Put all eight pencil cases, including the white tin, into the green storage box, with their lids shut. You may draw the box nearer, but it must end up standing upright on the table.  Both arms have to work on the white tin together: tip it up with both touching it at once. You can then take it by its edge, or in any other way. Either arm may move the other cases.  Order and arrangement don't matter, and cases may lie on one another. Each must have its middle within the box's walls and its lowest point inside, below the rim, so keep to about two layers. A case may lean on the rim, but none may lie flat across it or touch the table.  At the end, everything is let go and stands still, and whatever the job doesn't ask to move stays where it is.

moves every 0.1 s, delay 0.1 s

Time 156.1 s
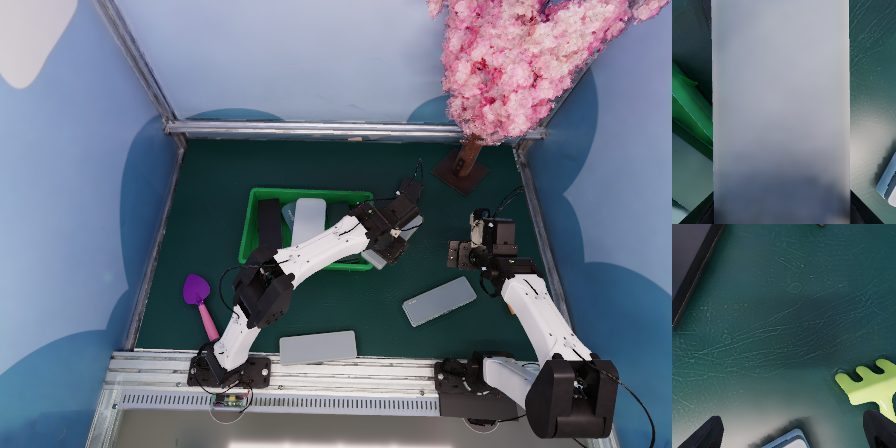C562 R590721351503583555600499495091 L536719352522594527577501436068

R486494532507510500500 L465471515507487495490
R484494535507511500500 L464472514507487495490
R477495542506511500500 L455478511506486496490
R483496532505509501500 L462477511505488496490
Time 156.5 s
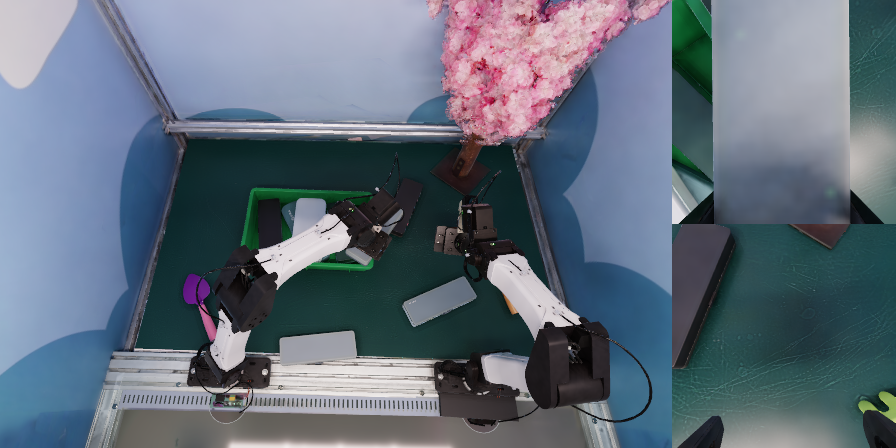C562 R584721361508582556599498489091 L525718355519593531583501445068

R484496531506510501500 L463476513506487496490
R483496532506511500500 L463476513506487496490
R476497539505511500500 L454479511506486497490
R481499530504508500500 L462479510506488498490
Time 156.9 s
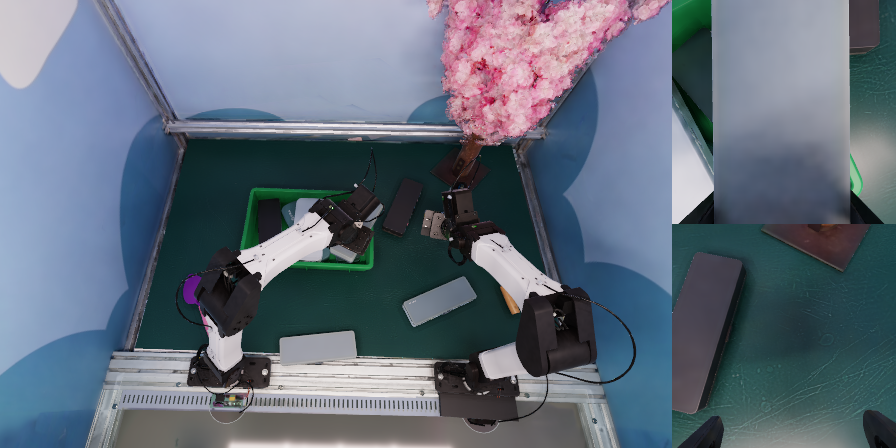C562 R578720371512581558598499481091 L514718358517593533589500455068

R484499528504509500500 L461478510506488498490
R484499528504510499500 L461479510506488498490
R477500535503511499500 L453482509505486498490
R482503524502508499500 L461481508505488498490
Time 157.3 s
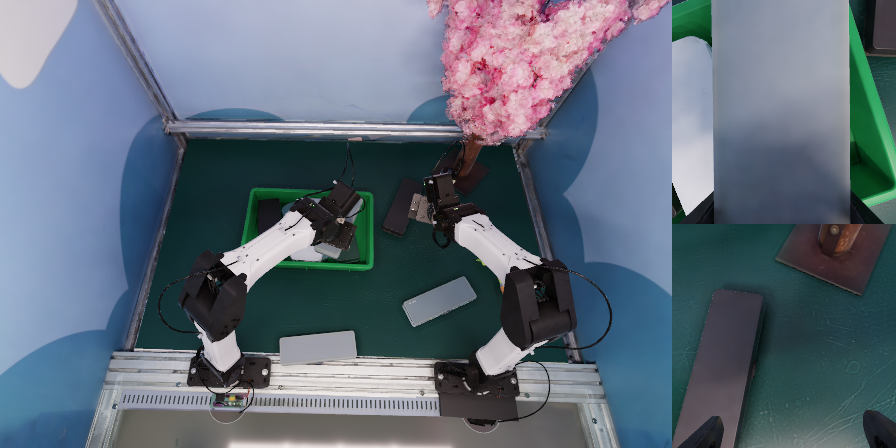C562 R572719383516579560597500474091 L502718360513593535593501465068

R484505521501509499500 L461481509506488498490
R485506522500510498500 L460482508506488498490
R479505531501510498500 L453483508505486499490
R483507521500508498500 L462482508505488499490
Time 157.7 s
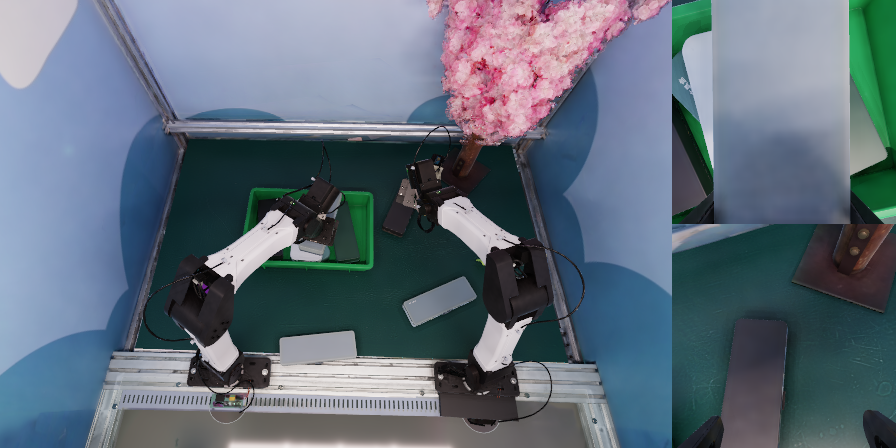C562 R566719393520577560594502467091 L491718363509593537597501475068

R489518511499507498500 L464484507506489499490
R494525506498506497500 L466488505505490499490
R494528508499506497500 L465490504505490499490
R492527508499505497500 L467488506505490499490
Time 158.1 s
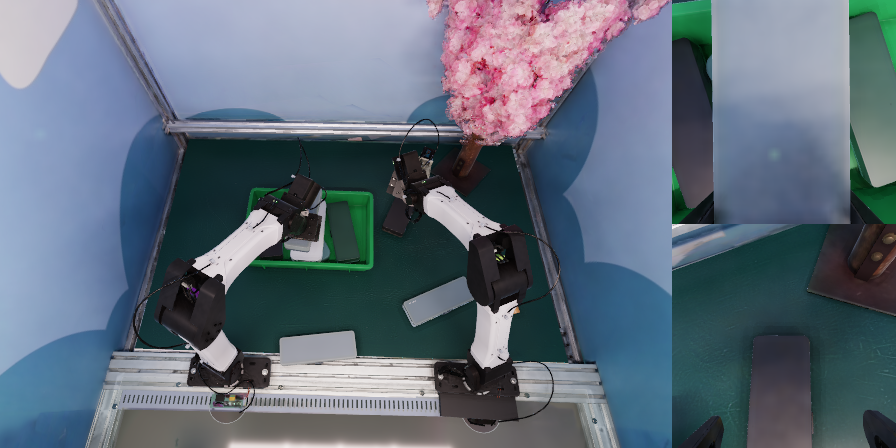C562 R562723400523577559592502461091 L480719365505593537599501486068

R492520506500504498500 L475486505506492499490
R494514504502503498500 L483489504506495499490
R497512502502502499500 L488491503506496499490
R498513501 L490493503505497499490
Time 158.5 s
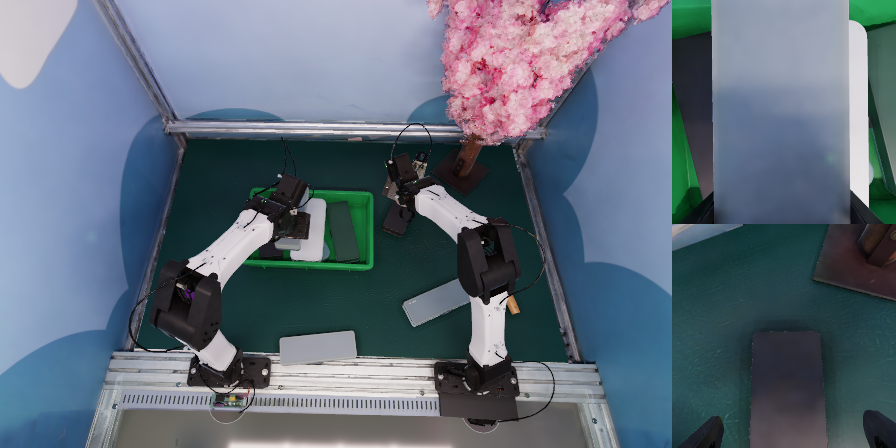C562 R560729402525578557591501459091 L474721366502593538600501492068

R498516500 L491492503505497499490
R499520498 L491492503505497499490
R500522496 L491493503505497499490
R500523495499501497500 L491494503505497500490
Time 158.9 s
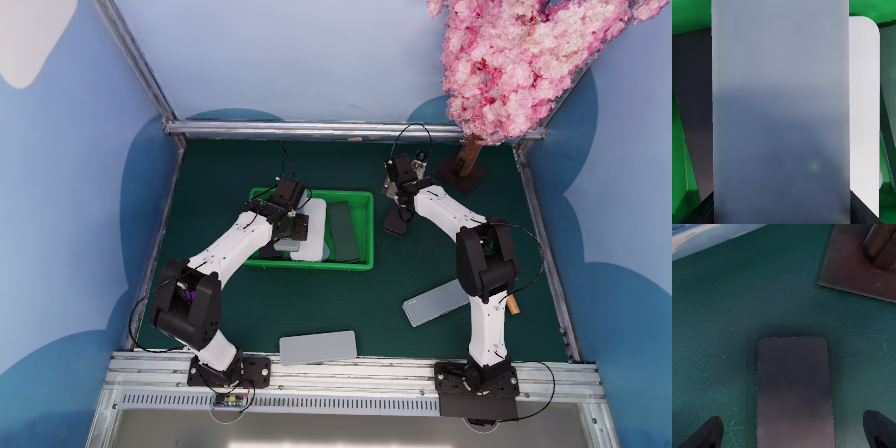C562 R560729403525577559591502459091 L473723366502592538600501493068

R500519495499501497500 L492491503505497500490
R500516496 L493489503505498500490
R500514496 L493487503505498500490
R500513495 L493487502504498500490
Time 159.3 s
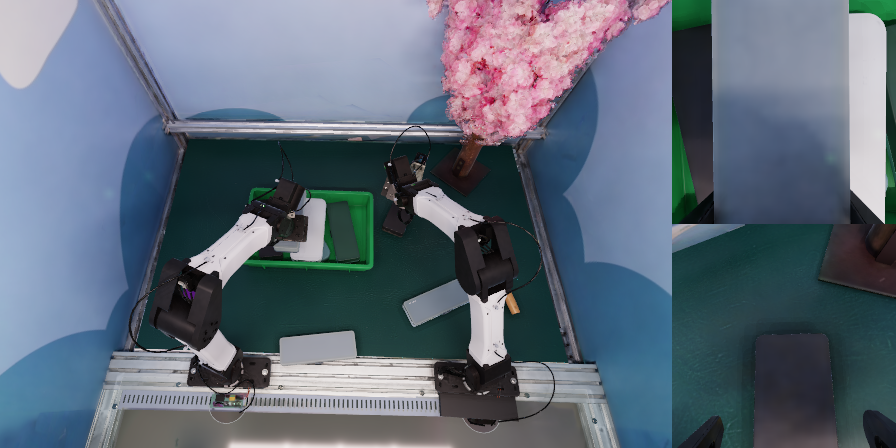C562 R560731403525577559591502459091 L473724367502592539600500493068

R500513495 L493487502504498500490
R500513495 L493487502504498500490
R500512495 L493488501504498500490
R500508497 L495490501503499500490
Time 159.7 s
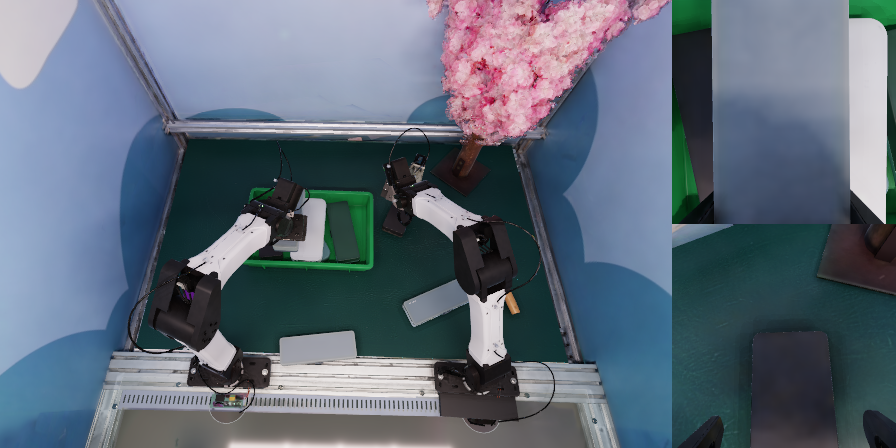C562 R560733402526577558591501458091 L472723367502592540600500494068

R500503499 L497495500
hold
hold
hold
